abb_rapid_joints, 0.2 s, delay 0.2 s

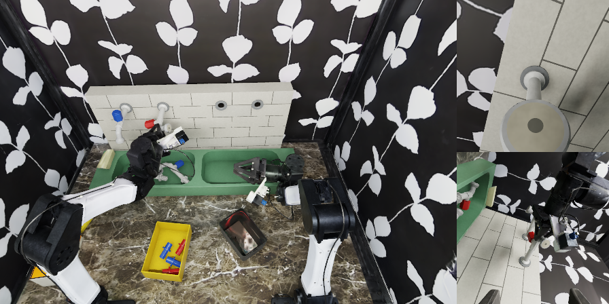R joints 5 111 51 74 -79 -98, 378 -111 222, 12 99 5, -36 0 93, 56. L joints -24 98 61 37 -24 72, 500 160 295, 100 1 0, 0 -32 -95, 18. Camera -143 -71 889, 67 -1 -74, -1 -100 0
T_ROB_R: MoveAbsJ [5.5,111.0,50.6,74.1,-79.4,-97.8], vmax, fine, tool0;
T_ROB_R: g_MoveTo 56.3;
T_ROB_L: MoveAbsJ [-24.3,98.1,61.2,37.2,-24.1,72.1], vmax, fine, tool0;
T_ROB_L: g_MoveTo 18.5;

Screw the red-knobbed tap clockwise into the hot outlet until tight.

T_ROB_R: g_MoveTo 56.5;
T_ROB_L: MoveAbsJ [-24.3,98.6,61.8,36.1,-25.2,73.5], vmax, fine, tool0;
T_ROB_L: g_MoveTo 0.0;
